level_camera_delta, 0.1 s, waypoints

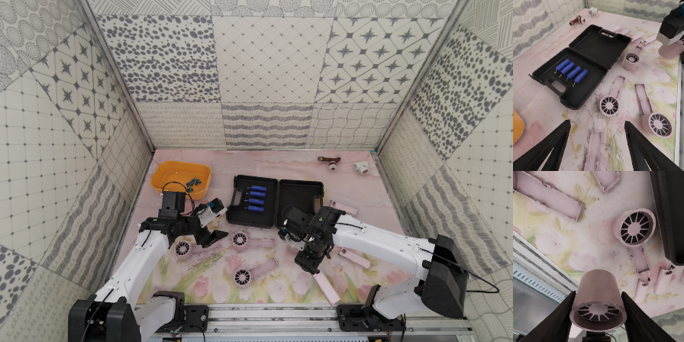R 179 768 265, 4 100 -1, 59 -2 81, 58. L -117 731 368, 70 63 35, 44 1 -90, 77. Camera 886, 1 77 64, 100 -1 0

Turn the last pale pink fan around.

R480507503499461505483 L518512464496494502501
